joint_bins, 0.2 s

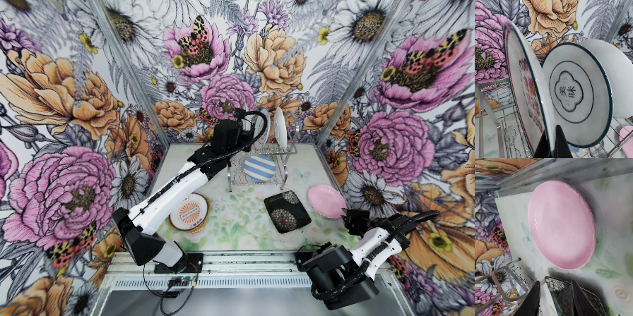R joints -67 48 34 -51 -38 37, 167 -433 132, 70 -6 -71, -71 8 -70, 31. L joints -41 91 96 -19 -11 -9, 396 10 412, 85 -47 -24, -46 -88 11, 6. Camera -65 57 796, 65 -1 -76, -1 -100 0

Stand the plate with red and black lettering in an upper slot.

128 128 128 128 128 128 84 128 124 112 141 128 128 0
